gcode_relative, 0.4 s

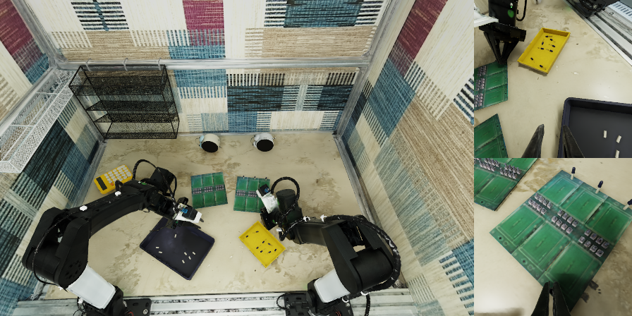R 318 -167 28, 61 41 -68, 55 -84 -1, 4. L 234 63 110, -18 -78 -60, -90 37 -21, 19. Camera -127 -61 884, 63 -1 -77, -3 -100 -1

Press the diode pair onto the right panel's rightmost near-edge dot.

T1 G91 G1 X1.6 Y1.2 Z3.7 A0.3 B-1.0 C0.1 S18.3
T2 G91 G1 X-1.6 Y1.8 Z-0.8 A1.4 B-0.8 C-0.4 S18.5
